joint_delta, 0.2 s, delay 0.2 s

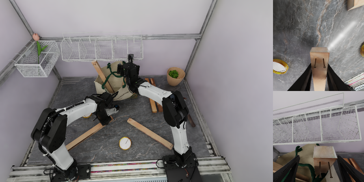R joints 34 116 96 12 29 14, 549 -38 299, 99 7 -14, 5 -98 -17, 95. L joints -33 100 67 -53 1 23, 267 128 64, 4 -5 -100, -83 -56 -1, 32. Camera -135 -24 855, 63 -7 -77, -10 -99 2

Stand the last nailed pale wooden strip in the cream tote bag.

R534395385505530504497 L524384558391516508468
